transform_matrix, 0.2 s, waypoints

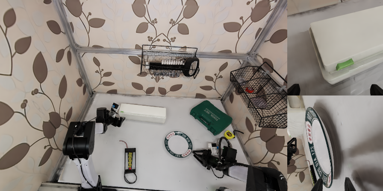R 240 -235 31, 53 69 -50, -32 -38 -87, 27. L 466 273 62, 75 -38 -55, -45 -89 1, 91. Camera -107 63 872, 70 4 -72, 6 -100 1
right matrix: 0.784 -0.323 0.530 0.240 -0.620 -0.380 0.687 -0.235 -0.021 -0.867 -0.498 0.031; gripper: 0.027
left matrix: 0.491 -0.448 0.747 0.466 -0.237 -0.894 -0.380 0.273 0.838 0.010 -0.545 0.062; gripper: 0.091

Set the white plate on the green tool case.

right matrix: 0.759 -0.321 0.567 0.261 -0.652 -0.384 0.654 -0.225 0.008 -0.866 -0.500 0.032; gripper: 0.028
left gripper: 0.092
